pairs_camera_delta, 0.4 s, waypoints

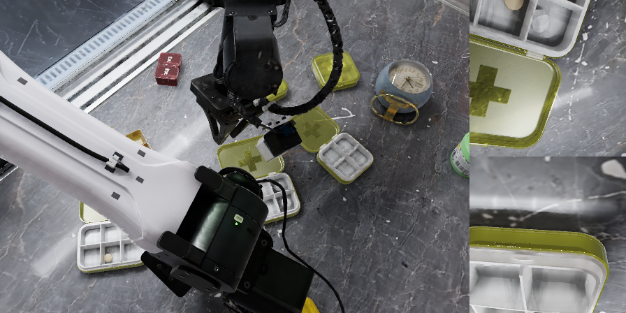R -65 115 532, -19 18 96, -67 69 -27, 11. L -13 -36 578, -16 67 73, -78 37 -51, 24. Camera 569, 0 -46 -89

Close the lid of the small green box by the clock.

R: position x=+16 y=-17 z=-20 rotation rx=-3.3 ry=+3.4 rz=+2.7 grip=-6 | L: position x=+26 y=-1 z=-6 rotation rx=-6.6 ry=+4.6 rz=-4.5 grip=+1
